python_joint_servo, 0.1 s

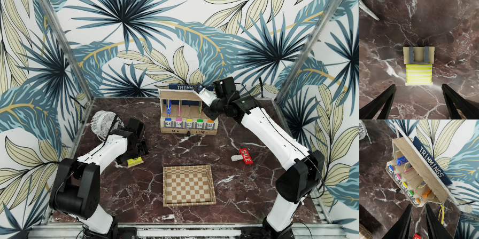R joints 28 104 104 -43 5 -27, 451 -76 266, 67 29 -68, 66 -65 38, 23. L joints -14 92 59 -43 -10 -36, 320 252 63, 25 9 -96, 38 -92 1, 87. Camera -115 58 879, 62 -2 -78, -1 -100 2
right.servo_j([0.497, 1.807, 1.814, -0.753, 0.090, -0.478])
right.gripper.move(0.023)
left.servo_j([-0.253, 1.598, 1.037, -0.759, -0.179, -0.626])
left.gripper.move(0.087)

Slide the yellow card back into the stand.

right.servo_j([0.490, 1.717, 1.698, -0.721, -0.081, -0.276])
left.gripper.move(0.088)
